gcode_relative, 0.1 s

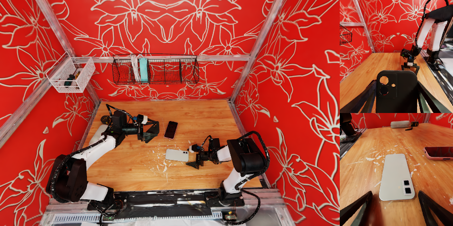R 232 -141 13, 17 88 -44, 98 -20 -2, 93. L 294 58 243, 8 -99 -12, -99 -7 -9, 74. Camera -131 -14 866, 65 -1 -76, -2 -100 0

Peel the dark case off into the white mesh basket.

T1 G91 G1 X-1.3 Y-6.1 Z3.2 A0.0 B0.0 C0.0 S93.4
T2 G91 G1 X5.3 Y9.7 Z10.3 A-0.4 B-0.5 C2.4 S33.0
